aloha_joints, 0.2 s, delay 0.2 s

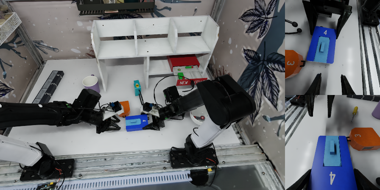R joints 17 84 21 -1 -54 -63, 185 -107 35, 2 85 -52, 100 3 8, 70. L joints -49 74 30 -4 27 22, 152 19 75, 4 -73 -68, -99 -13 8, 31. Camera -227 -69 712, 65 -5 -76, -8 -100 -1
[-0.849, 1.300, 0.523, -0.075, 0.473, 0.389, 0.31, 0.294, 1.467, 0.370, -0.022, -0.939, -1.100, 0.70]

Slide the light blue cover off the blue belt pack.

[-0.898, 1.412, 0.516, 0.191, 0.473, 0.370, 0.30, 0.294, 1.557, 0.345, -0.004, -1.016, -1.131, 0.29]
